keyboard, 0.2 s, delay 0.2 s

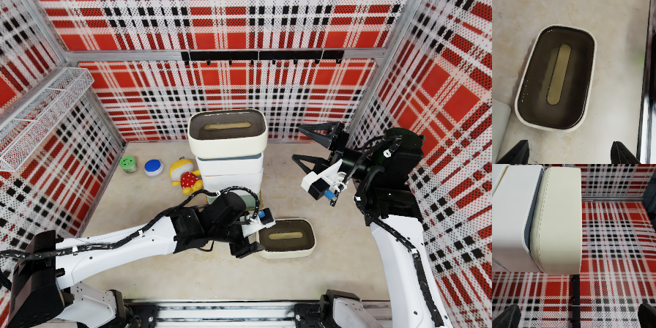R 125 356 353, -87 0 49, -1 -100 -1, 95. L 30 622 238, 68 72 14, 22 -2 -98, 62. Camera 795, 0 77 64, 100 1 0

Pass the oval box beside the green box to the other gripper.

L> d19 f6 w1 e1 j1
